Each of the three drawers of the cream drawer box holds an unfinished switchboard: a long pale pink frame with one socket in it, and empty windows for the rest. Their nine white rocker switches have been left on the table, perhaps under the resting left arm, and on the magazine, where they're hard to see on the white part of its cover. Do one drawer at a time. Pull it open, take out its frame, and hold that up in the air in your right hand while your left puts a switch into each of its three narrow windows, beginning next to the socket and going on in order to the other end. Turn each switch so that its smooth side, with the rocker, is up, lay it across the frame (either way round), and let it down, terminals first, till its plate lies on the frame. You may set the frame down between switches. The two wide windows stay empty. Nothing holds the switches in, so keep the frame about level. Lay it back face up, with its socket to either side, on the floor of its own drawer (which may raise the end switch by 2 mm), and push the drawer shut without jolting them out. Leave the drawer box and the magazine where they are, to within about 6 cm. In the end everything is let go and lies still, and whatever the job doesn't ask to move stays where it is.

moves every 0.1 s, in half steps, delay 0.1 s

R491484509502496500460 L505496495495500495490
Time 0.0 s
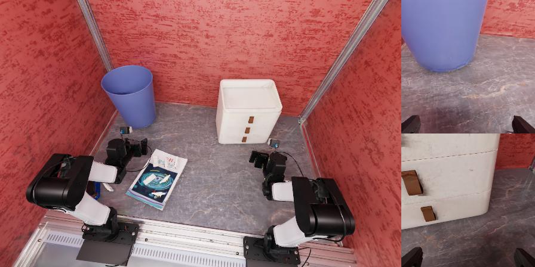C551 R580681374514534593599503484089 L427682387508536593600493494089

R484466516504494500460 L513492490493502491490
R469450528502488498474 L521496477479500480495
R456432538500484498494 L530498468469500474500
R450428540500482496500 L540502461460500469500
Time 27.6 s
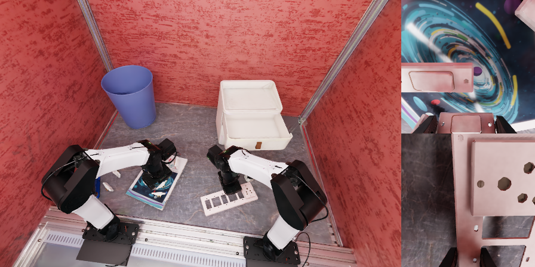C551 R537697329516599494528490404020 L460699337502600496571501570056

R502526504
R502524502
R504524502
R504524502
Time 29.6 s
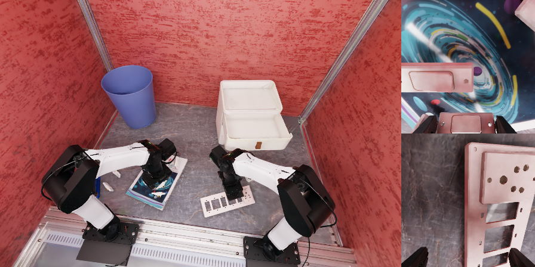C551 R541695329509600503527500404084 L460699337502600496571501570056

R556480481517490522500
R537484491517490522500
R528486497517492522500
R518486500514492518500
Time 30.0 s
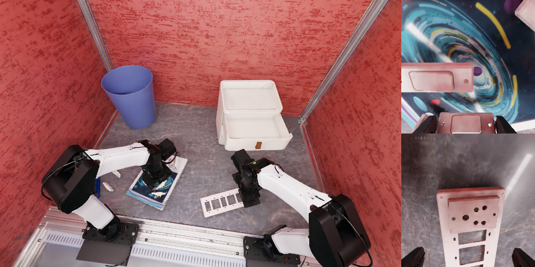C551 R551693325501600510527509404085 L460699337502600496571501570056

R514488500514492518500
R504490503510490513500
R504490503510490513500
R502490504509490511500
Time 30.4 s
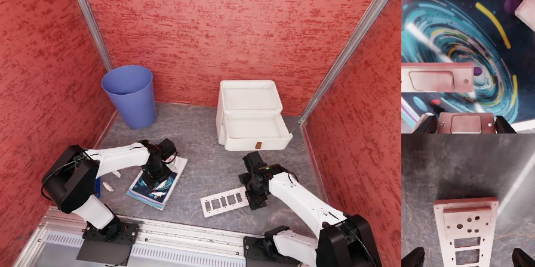C551 R554692324495599513527514405085 L460699337502600496571501570056

R506488503511492511500
R506488503512494513500
R506488503512496513500
R506490503510496513500
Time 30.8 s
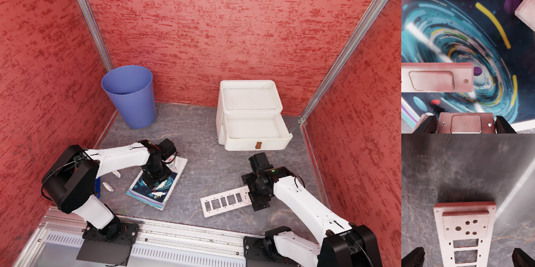C551 R557692324492598516527518405085 L460699337502600496571501570056

R500490504509494511500
R495490507507494507500
R491492505507494505500
R493492507507496505500
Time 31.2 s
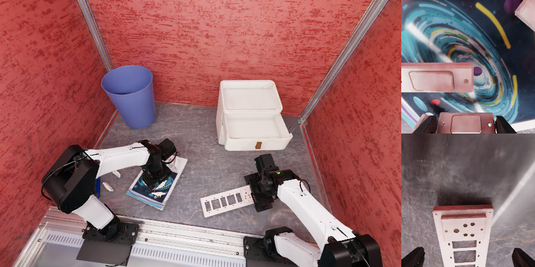C551 R558691323490598518526520406085 L460699337502600496571501570056

R493492507507496505500
R493492507507496505500
R493492507506496503500
R497496504
